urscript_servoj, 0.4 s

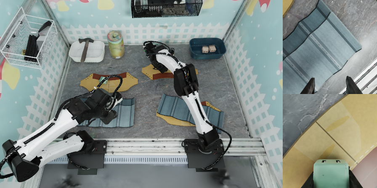R joints 28 149 133 -66 28 73, 505 -132 26, 31 -38 -87, -74 -67 2, 40. L joints -45 48 42 -58 -1 1, 142 166 133, 30 -30 -91, -70 -71 0, 42. Camera -169 4 902, 48 1 -88, -1 -100 -2
servoj([0.4859, 2.6046, 2.3221, -1.1563, 0.4885, 1.2708]) # right
rq_move(149) # right
servoj([-0.7826, 0.8422, 0.7298, -1.0166, -0.0105, 0.0242]) # left
rq_move(144) # left

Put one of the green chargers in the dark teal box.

servoj([0.4264, 2.3254, 2.2060, -1.0564, 0.4889, 1.0093]) # right
rq_move(218) # right
rq_move(145) # left
